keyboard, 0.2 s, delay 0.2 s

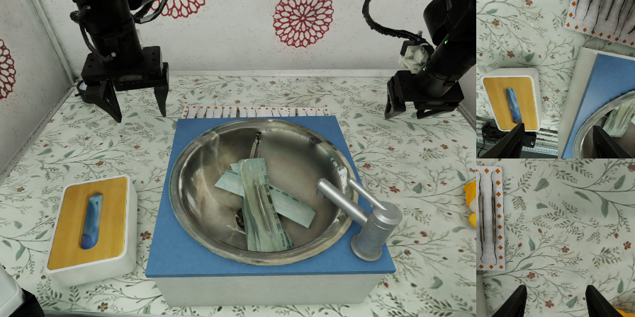R 334 366 479, 2 94 33, 100 -1 -3, 59. L -162 279 379, 1 100 2, 98 -1 18, 65. Camera 486, -1 72 70, 100 2 0

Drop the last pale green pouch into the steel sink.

esc
